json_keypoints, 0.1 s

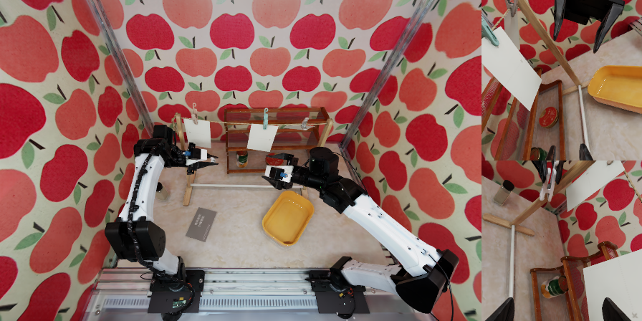R 287 -27 351, 50 82 -28, 70 -18 69, 70. L 311 158 357, 15 -96 -26, -87 0 -50, 15. Camera -122 69 882, 64 0 -77, 0 -100 1
{"right": {"points": [227.0, -125.2, 385.2, 255.2, -18.4, 320.3, 317.8, -34.8, 382.6]}, "left": {"points": [292.8, 272.4, 387.8, 295.5, 157.8, 348.2, 325.9, 157.8, 365.8]}}

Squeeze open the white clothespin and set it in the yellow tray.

{"right": {"points": [228.1, -133.4, 413.0, 262.0, -29.0, 346.6, 329.5, -55.5, 401.7]}, "left": {"points": [293.3, 246.1, 380.6, 300.2, 133.8, 336.5, 325.7, 133.5, 350.8]}}
